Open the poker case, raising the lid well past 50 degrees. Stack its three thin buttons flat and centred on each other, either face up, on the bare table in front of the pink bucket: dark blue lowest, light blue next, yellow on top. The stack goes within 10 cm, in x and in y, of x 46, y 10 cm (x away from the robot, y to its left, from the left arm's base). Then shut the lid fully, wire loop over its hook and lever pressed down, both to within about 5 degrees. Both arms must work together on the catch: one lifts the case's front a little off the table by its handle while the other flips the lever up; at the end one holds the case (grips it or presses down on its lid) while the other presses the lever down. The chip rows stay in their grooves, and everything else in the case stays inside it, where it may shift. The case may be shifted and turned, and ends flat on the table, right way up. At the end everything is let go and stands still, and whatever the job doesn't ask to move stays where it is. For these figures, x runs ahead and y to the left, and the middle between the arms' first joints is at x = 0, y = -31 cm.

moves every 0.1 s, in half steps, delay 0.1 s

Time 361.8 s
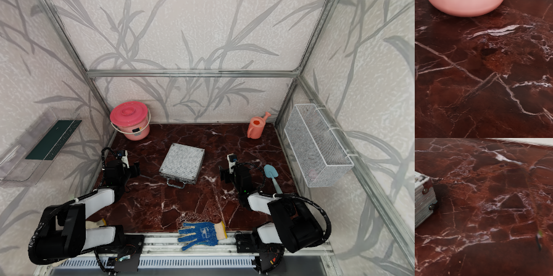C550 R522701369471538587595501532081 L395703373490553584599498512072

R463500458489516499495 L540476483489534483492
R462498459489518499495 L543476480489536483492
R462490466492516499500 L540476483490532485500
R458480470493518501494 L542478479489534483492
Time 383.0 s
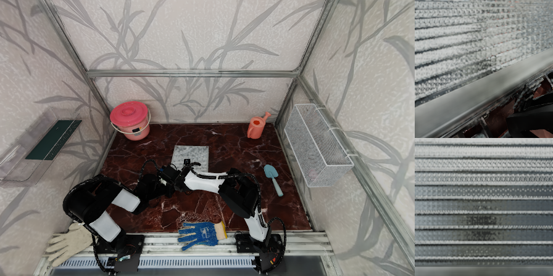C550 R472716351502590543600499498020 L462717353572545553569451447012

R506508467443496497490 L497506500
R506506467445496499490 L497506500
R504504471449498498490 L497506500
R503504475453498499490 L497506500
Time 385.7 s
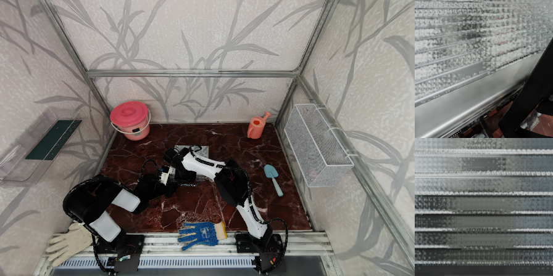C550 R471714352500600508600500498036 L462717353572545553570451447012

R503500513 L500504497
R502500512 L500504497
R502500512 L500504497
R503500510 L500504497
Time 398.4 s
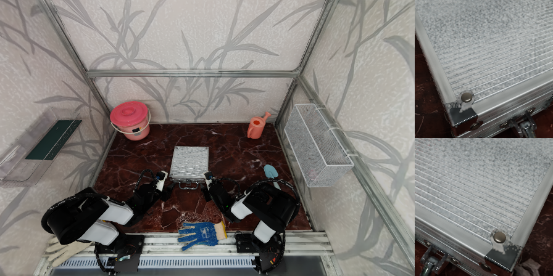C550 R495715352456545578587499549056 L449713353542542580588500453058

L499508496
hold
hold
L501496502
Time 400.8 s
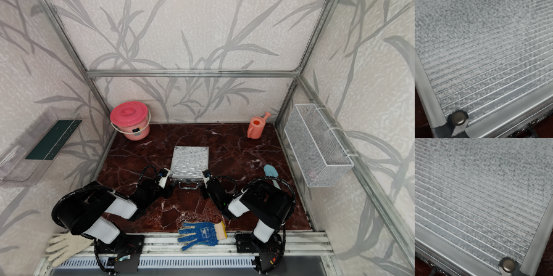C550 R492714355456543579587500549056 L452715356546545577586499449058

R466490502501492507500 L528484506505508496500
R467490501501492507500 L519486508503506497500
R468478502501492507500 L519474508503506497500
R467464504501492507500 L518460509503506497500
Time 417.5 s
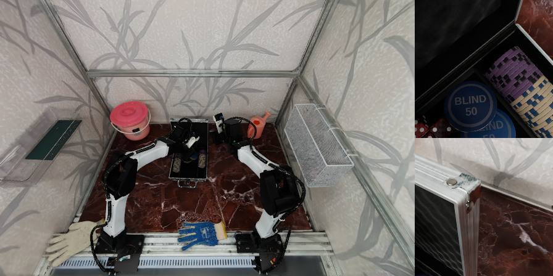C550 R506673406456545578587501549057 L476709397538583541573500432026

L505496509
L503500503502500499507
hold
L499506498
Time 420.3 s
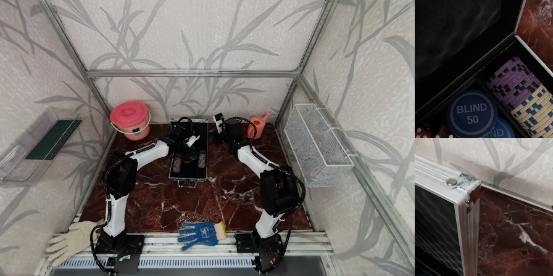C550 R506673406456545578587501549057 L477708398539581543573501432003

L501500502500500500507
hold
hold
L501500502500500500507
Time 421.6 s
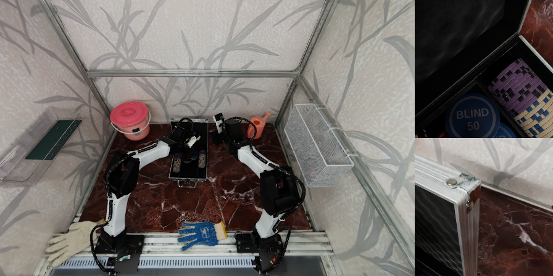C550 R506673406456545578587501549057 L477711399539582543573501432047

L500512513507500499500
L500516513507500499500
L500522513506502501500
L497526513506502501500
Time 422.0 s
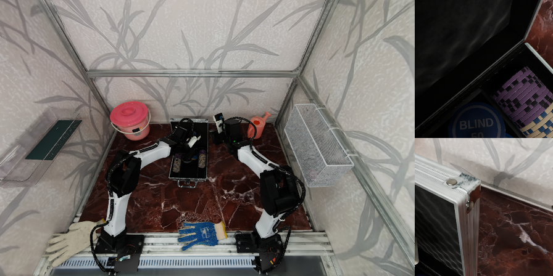C550 R506673406456545578587501549057 L478711401539580545574502432050

L498524510506502501500
L496516508
L495512504
L494510502
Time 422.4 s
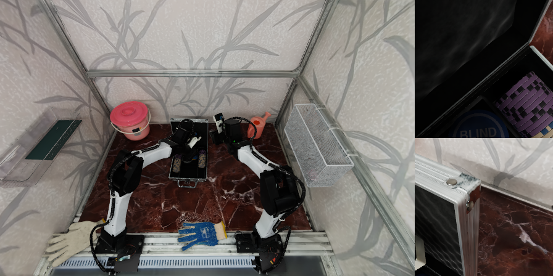C550 R506673406456545578587501549057 L478714402539580546573503432050

L493512501
L492512499
L492512499
L494510499
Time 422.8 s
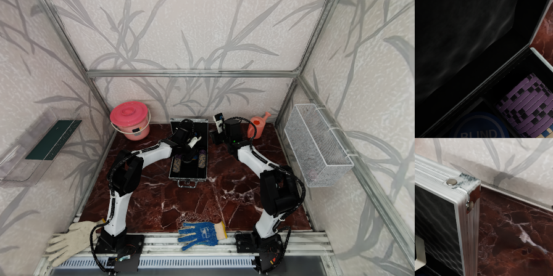C550 R506673406456545578587501549057 L478714402540579546573503432050

L497504500
hold
hold
hold
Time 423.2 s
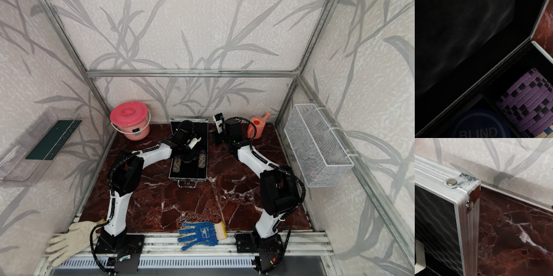C550 R506673406456545578587501549057 L478715402540579546573504431050

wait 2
L498506501
L498512504
L498514504
L498520504
L497524503
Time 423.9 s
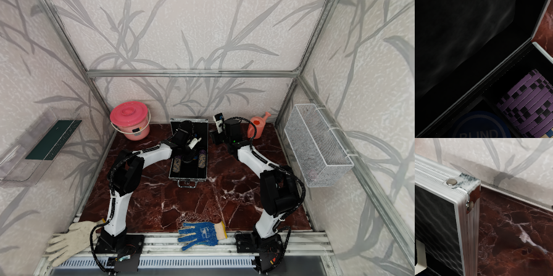C550 R506673406456545578587501549057 L478716402540579547572504431050

L496520501
L497516503
L499514506
L499510506
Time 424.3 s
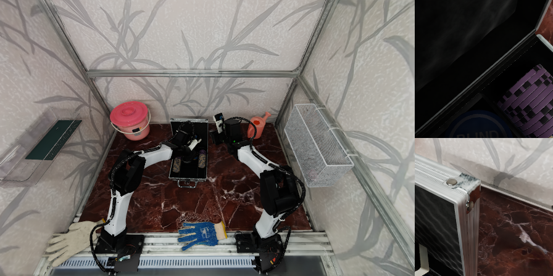C550 R506673406456545578587501549057 L478718402540579546572504431050

L499510506
L498506504
L498502504
L498502504
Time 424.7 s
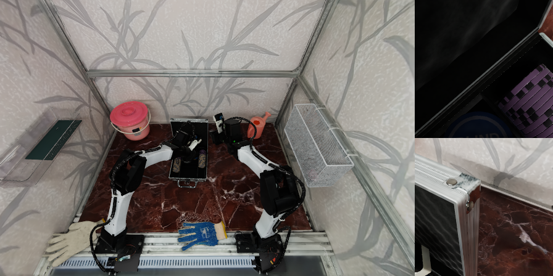C550 R506673406456545578587501549057 L478719402540579546572504431050

L498502504
L498502504
L498502504
hold
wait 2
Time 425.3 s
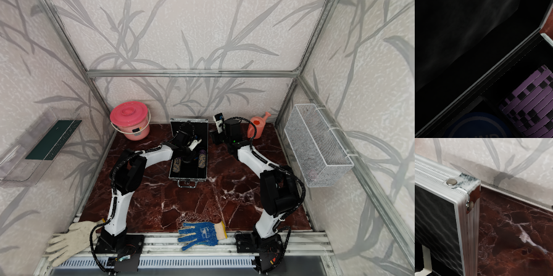C550 R506673406456545578587501549057 L478720402540579547572504431050

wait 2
L500500503
L502500506
L501500504
L501500504
L501500504502498499495
L501500504502498499495
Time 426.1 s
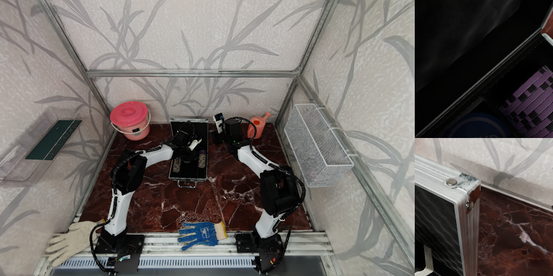C550 R506673406456545578587501549057 L478720403539580546572504431050

L501500504502498499493
L499498506503498500493
L499498506503498500495
L499498506503498500495
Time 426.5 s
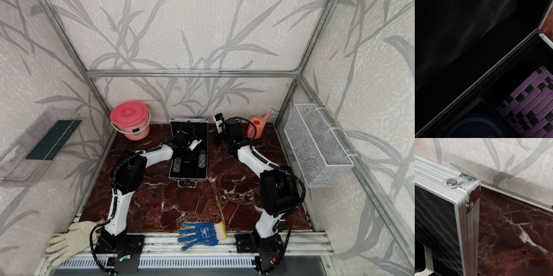C550 R506673406456545578587501549057 L479720402540580545572503431045

L499498506503498500506
L499498506
L499498506
L499498506
L499498506
L499498506
L499498506
L499498506
L498492501
L497484497
L495472491
L496458485
L492440478
L489422470
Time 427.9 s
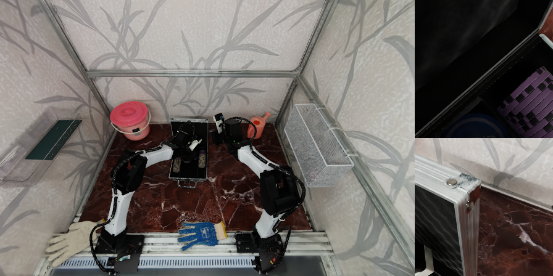C550 R506673406456545578587501549057 L479720402539580546572504431045

L489422470
L497432471
L503454472497506497500
L504470471495506497500
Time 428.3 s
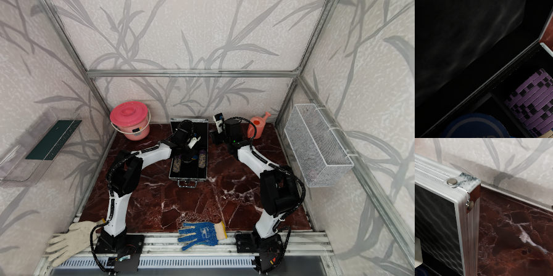C550 R506673406456545578587501549057 L477714403537579550574507434045

L506472469493506495500
L508472468493508495500
L507474471495506497500
L507480477495506497500
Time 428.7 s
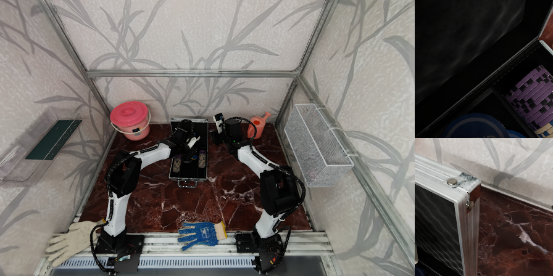C550 R506673406456545578587501549057 L476712402536579549574507434045

L507492484496506498500
L504506489
L502510493
L500508497
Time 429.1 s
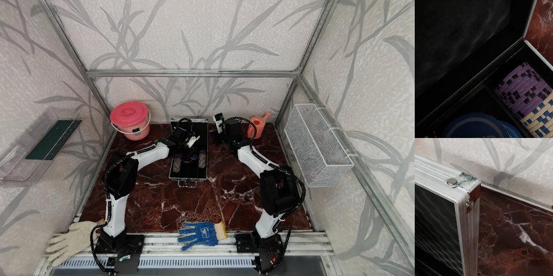C550 R506673406456545578587501549057 L476709400538579548574505432045

L501504502
L501504502
L500504503
L500502503
L500502503
L501502502
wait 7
L474500487503488497500
L449498472509478495500
L430490461511470494500
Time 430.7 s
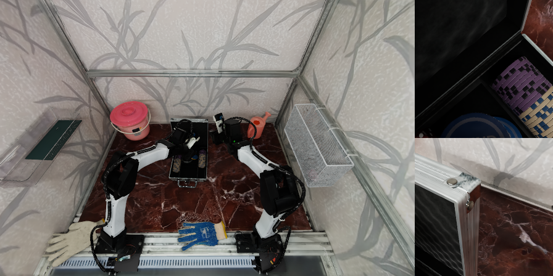C550 R506673406456545578587501549057 L475712397538580546574505433045

L428460471520466489500
L425450481523462487500
L423458485521460488500
L415464494521460488500
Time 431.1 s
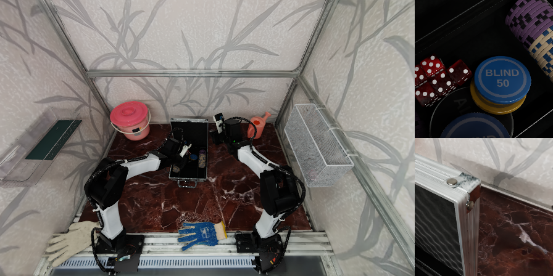C550 R506673406456545578587501549057 L464713387532578554581506442045

L412466499521460488500
L412470502520462489500
L408476508520462489500
L406478512520464489500
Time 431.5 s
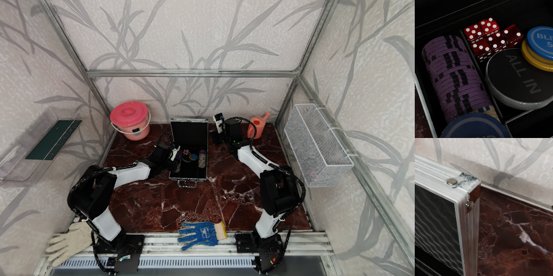C550 R506673406456545578587501549057 L451712383525573563590507457045

L406480514520466489500
L406480520518468490500
L406480524519470492500
L406484524519472492500
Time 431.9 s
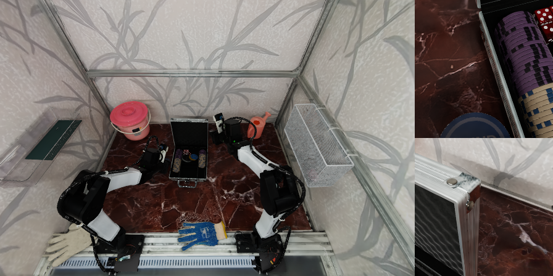C550 R506673406456545578587501549057 L438713383518570569595506470045

L432482521518478493500
L432482521518480493500
L429480524518480493500
L411488523516476492500
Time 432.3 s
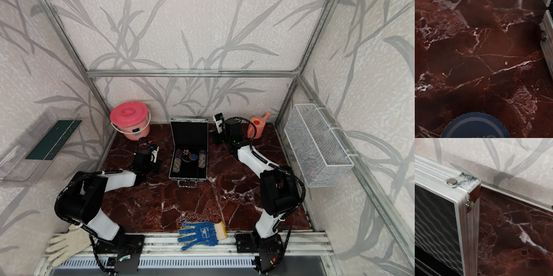C550 R506673406456545578587501549057 L426714385511567574598506481045

L431488517513482494500
L436492516513484494500
L433496516512486493500
L417504516512482493500
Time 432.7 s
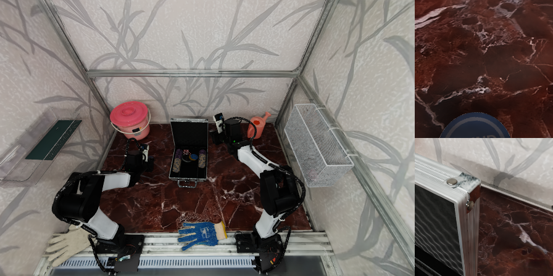C550 R506673406456545578587501549057 L413713387503562579600504494045

L433506513509486495500
L439512511509488495500
L438512512509490495500
L426514514509488495500
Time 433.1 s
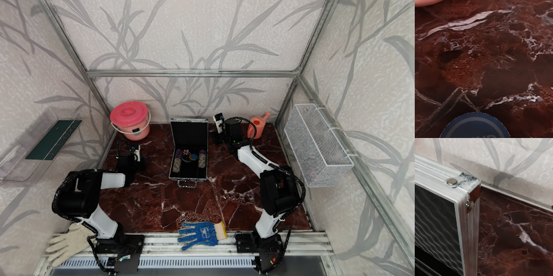C550 R506673406456545578587501549057 L401715389496559581600502503045

L444510510507490497500
L459510507507496499500
L469512507507500499500
L465518505
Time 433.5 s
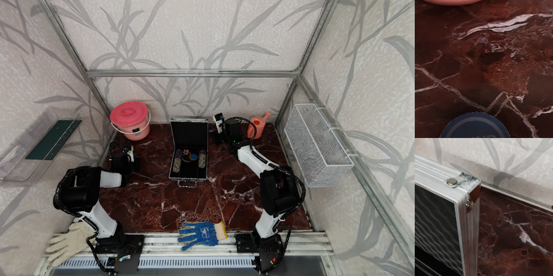C550 R506673406456545578587501549057 L392717390492557582600500509045

L464518503
L471512503
L485510504
L493514503
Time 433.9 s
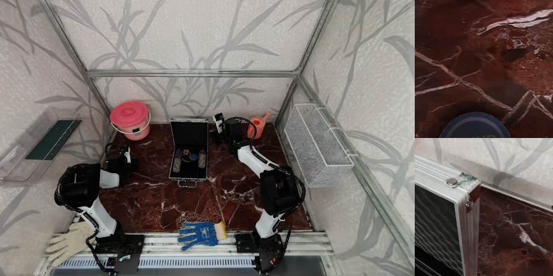C550 R506673406456545578587501549057 L387720390491557582599500510045

L497516503
L498518501
L496518501
L496516501
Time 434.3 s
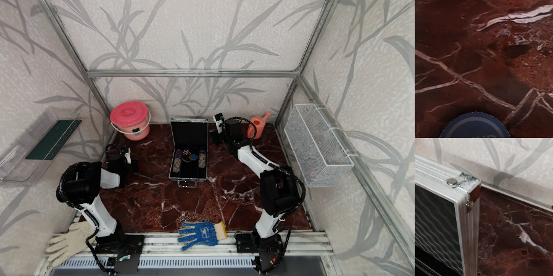C550 R506673406456545578587501549057 L387722390492556582600500509045

L496510501
L496504501
L496504498
L496506498
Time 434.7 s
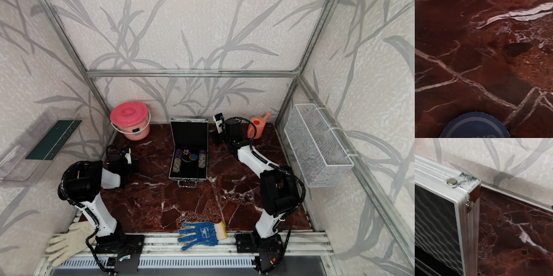C550 R506673406456545578587501549057 L387723390492556583600500509045

L496506498
L496506498
L496504498
L497504497
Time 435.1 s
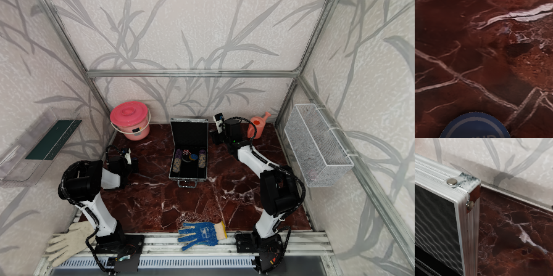C550 R506673406456545578587501549057 L386723390493555583600500509045

L499504498
L500504497
L500504497
L500504497
L500504497
L500504497
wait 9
L500502500497500500514
L499502498497500500512
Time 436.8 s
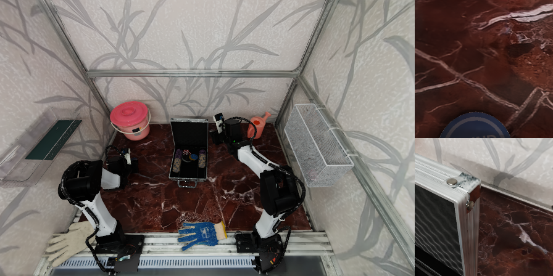C550 R506673406456545578587501549057 L386723390493555583600500509048

L500502497497500500507
L500502500
L499502498
L502502499
L502490493
L504478486
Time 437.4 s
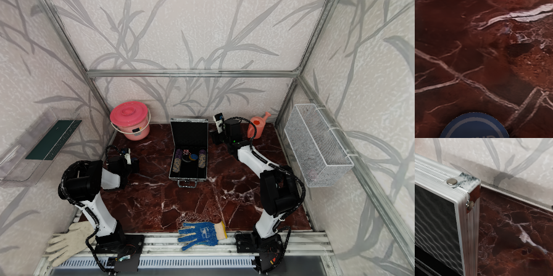C550 R506673406456545578587501549057 L386723390493555583600500509057

L519452476
L536424471
L562406475506504501500
L583400482507508502500
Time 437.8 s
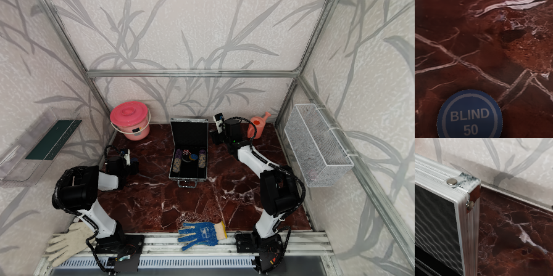C550 R506673406456545578587501549057 L389719385493559580600500508057

L590432484501512502500
L585460485495514504500
L581474488493516503500
L554472500500510503500
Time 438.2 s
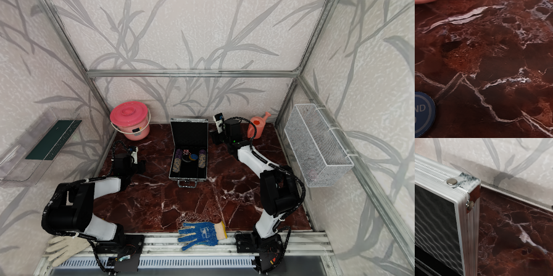C550 R506673406456545578587501549057 L404711381500562579600502498057

L557454510507512502495
L567444515510514502495
L584438517510518502500
L568438520511514501500
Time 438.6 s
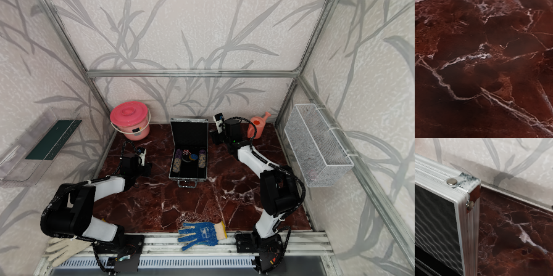C550 R506673406456545578587501549057 L412713378505568574600503491053

L565442517510512500500
L571446514507512499500
L585444513507516499500
L571446517509514498500
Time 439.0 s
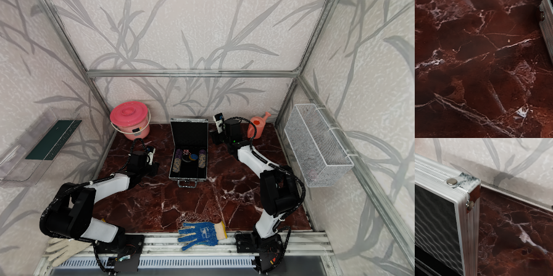C550 R506673406456545578587501549057 L426710378512570570598505479053

L566456518507514499495
L574464518504516499495
L586466520503518500500
L599470523502522499500
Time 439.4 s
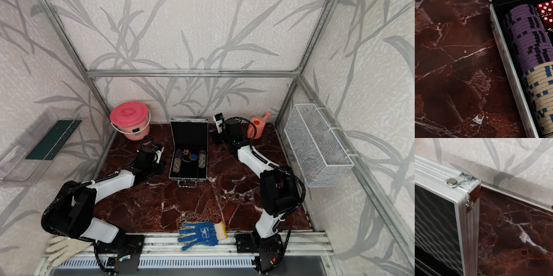C550 R506673406456545578587501549057 L436707378517572567595506469048

L597474527500524500500
L587478527500522500500
L591484529500524500500
L591486529500526500500
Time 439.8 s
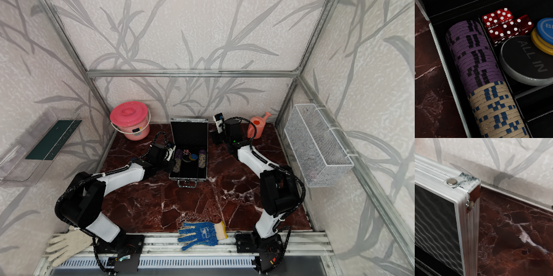C550 R506673406456545578587501549057 L449707380522576561591506459048

L589486531500526497500
L567482525502520496500
L559482522505518496500
L555480523505516496500
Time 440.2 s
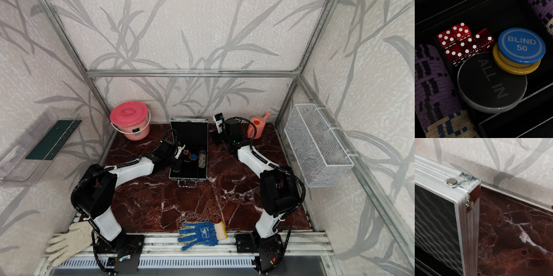C550 R506673406456545578587501549057 L459709382526579555586506450048

L559480525506516495500
L555480523506516495500
L549480519506514495500
L546478519508512494500
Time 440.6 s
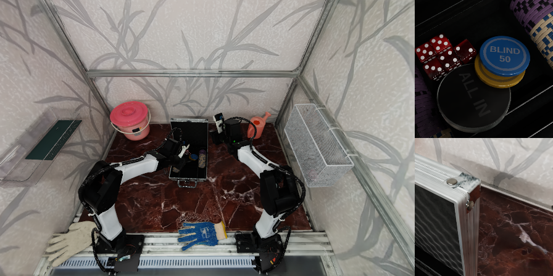C550 R506673406456545578587501549057 L463710384528581552583506445048

L545478520506512492500
L544478519506512492500
L545478520508512494500
L541476518508510494500
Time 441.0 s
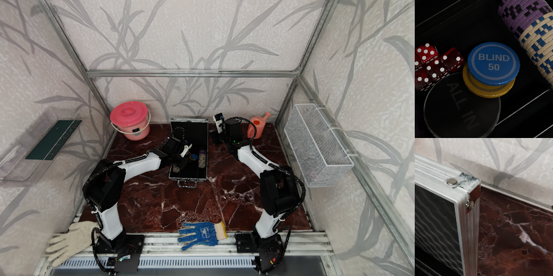C550 R506673406456545578587501549057 L466711385530582549581505442048

L535476515509508492500
L530474514509506492500
L527474514509506492500
L527474514509506492500
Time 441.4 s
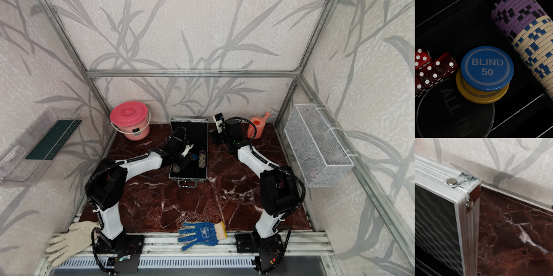C550 R506673406456545578587501549057 L468711385530582548580505441048

L528474516511506491500
L525476515509504492500
L519482513508502494500
L512488511506502495500
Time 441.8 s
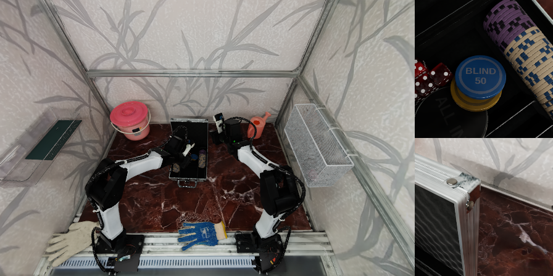C550 R506673406456545578587501549057 L470709386533581549579505439048

L505494506
hold
hold
L497504500
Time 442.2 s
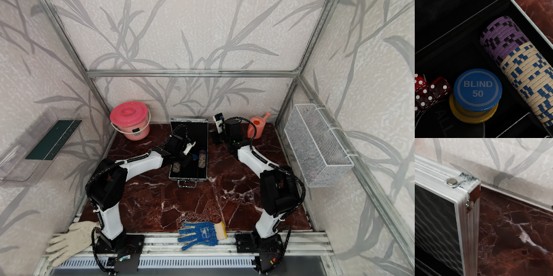C550 R506673406456545578587501549057 L472707387535579551579505439048

L496504498
L496504498
L496504498
L497504497
L497504497
L497504497
L497504497
L497504497
L497504497
L497504497
L499504498
L499504498
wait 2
L504506505493512503500
L509508514484524505500
L512508521479534506500
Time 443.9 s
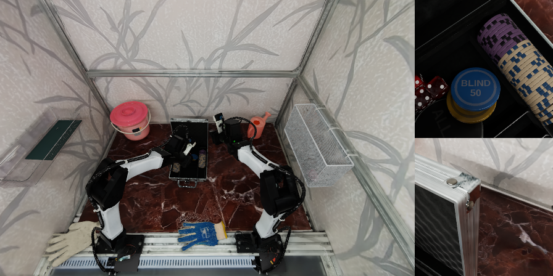C550 R506673406456545578587501549057 L472708387536580548577504436048

L510500528478538508500
L508500519475542507500
L509502511474544509500
L508508501471546508500
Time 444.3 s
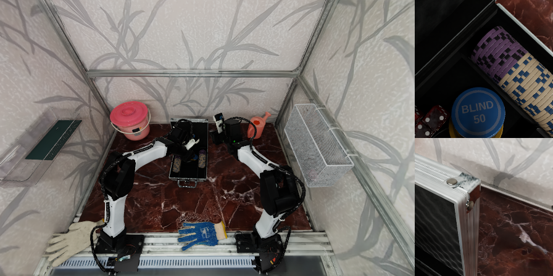C550 R506673406456545578587501549057 L475709394540585534565500424048

L505510496469546510500
L502512496468546508500
L501512492468544508500
L494510479472532507500
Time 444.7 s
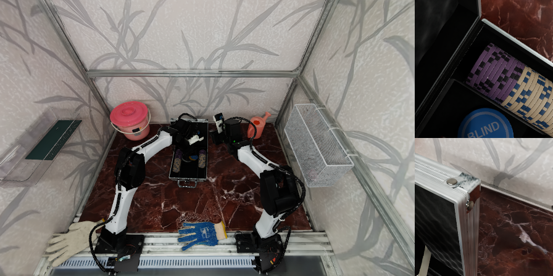C550 R506673406456545578587501549057 L478711398542589519550495413048

L490516469477520506500
L486524467479510506500
L491524479485504504500
L499520493490502500500
